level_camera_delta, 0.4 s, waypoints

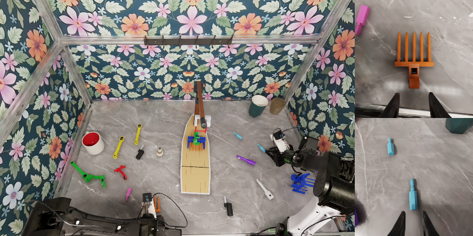R 440 863 494, -38 66 65, 87 2 49, 23. L -98 849 185, -6 88 48, 99 0 12, 41. Camera 900, 0 78 63, 100 0 0

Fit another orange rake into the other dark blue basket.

R498492504504496501501 L500500500500500500501
